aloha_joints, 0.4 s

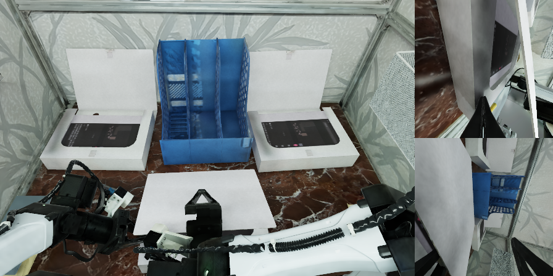R joints 90 96 63 -46 72 -12, 162 3 178, 95 4 -31, 31 4 95, 94. L joints -8 59 19 -31 49 -25, 148 150 71, 9 -78 -62, 7 -61 79, 0. Camera -117 -1 707, 68 -1 -73, 0 -100 1
[-0.132, 1.028, 0.337, -0.535, 0.847, -0.429, 0.00, 1.571, 1.680, 1.099, -0.811, 1.254, -0.211, 1.00]

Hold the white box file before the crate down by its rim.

[-0.128, 1.030, 0.328, -0.532, 0.821, -0.423, 0.00, 1.414, 1.556, 1.062, -0.382, 1.254, -0.741, 1.00]
